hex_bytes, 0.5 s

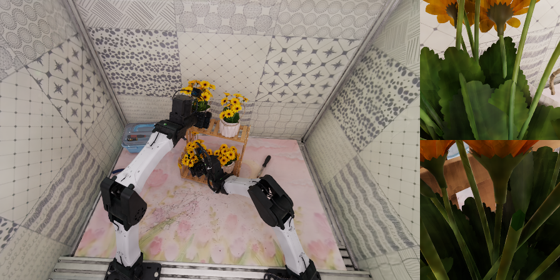R -49 773 540, -54 37 75, 81 0 58, 87. L -25 499 607, 38 37 85, 91 0 -40, 89. Camera 857, 2 75 67, 100 -3 0

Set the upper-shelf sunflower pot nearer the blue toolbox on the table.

7997BB67780680280D4267188035938007F4800413
